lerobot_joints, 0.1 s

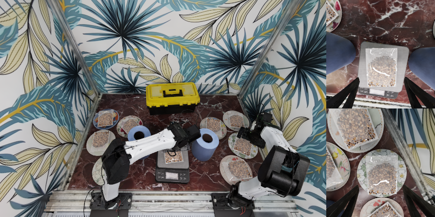R joints -26 88 59 -42 1 4, 303 -453 84, 27 -16 -95, -50 -86 1, 93. L joints -61 109 95 -68 -19 -67, 238 -9 133, 33 5 -94, 12 -99 -1, 93. Camera -97 54 880, 62 -1 -78, 0 -100 1
{"right_j1.pos": -25.8, "right_j2.pos": 88.4, "right_j3.pos": 59.3, "right_j4.pos": -41.5, "right_j5.pos": 0.9, "right_j6.pos": 4.3, "right_grip.pos": 99, "left_j1.pos": -60.9, "left_j2.pos": 108.9, "left_j3.pos": 94.9, "left_j4.pos": -68.5, "left_j5.pos": -19.2, "left_j6.pos": -67.5, "left_grip.pos": 99}

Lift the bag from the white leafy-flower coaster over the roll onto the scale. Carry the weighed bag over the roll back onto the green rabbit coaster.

{"right_j1.pos": -26.1, "right_j2.pos": 89.7, "right_j3.pos": 58.0, "right_j4.pos": -38.8, "right_j5.pos": 0.5, "right_j6.pos": 3.3, "right_grip.pos": 100, "left_j1.pos": -60.8, "left_j2.pos": 109.2, "left_j3.pos": 92.6, "left_j4.pos": -65.9, "left_j5.pos": -19.2, "left_j6.pos": -67.6, "left_grip.pos": 100}
